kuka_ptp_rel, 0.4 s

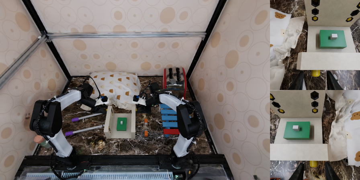R joints 19 99 66 -40 -42 -64, 304 -83 120, 0 71 -70, 100 -1 -2, 39. L joints -8 102 68 -51 44 81, 308 143 111, -3 -70 -71, -100 3 2, 40. Camera -151 -56 866, 64 -1 -76, -1 -100 0

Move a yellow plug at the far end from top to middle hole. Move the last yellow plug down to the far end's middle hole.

R: GRIP(40.1)
L: PTP_REL {A1 -0.03, A2 0.20, A3 -0.26, A4 0.52, A5 0.27, A6 -0.51}
L: GRIP(40.1)
